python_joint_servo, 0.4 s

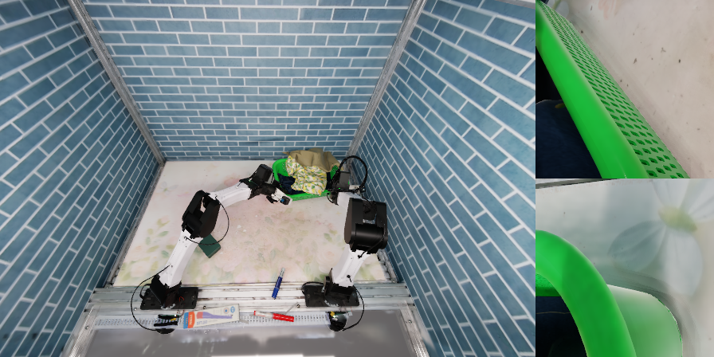R joints -11 104 59 2 12 74, 459 -426 84, 66 -34 -67, -74 -13 -66, 14. L joints -39 141 112 -13 35 86, 423 -165 86, 11 -83 -55, -58 40 -71, 16. Camera -142 -50 879, 65 -2 -76, -2 -100 1
right.servo_j([-0.187, 1.817, 1.035, 0.028, 0.206, 1.290])
right.gripper.move(0.014)
left.servo_j([-0.678, 2.456, 1.957, -0.232, 0.604, 1.498])
left.gripper.move(0.016)

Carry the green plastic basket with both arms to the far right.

right.servo_j([-0.186, 1.847, 0.997, 0.113, 0.250, 1.279])
right.gripper.move(0.000)
left.servo_j([-0.684, 2.488, 1.930, -0.197, 0.671, 1.503])
left.gripper.move(0.000)
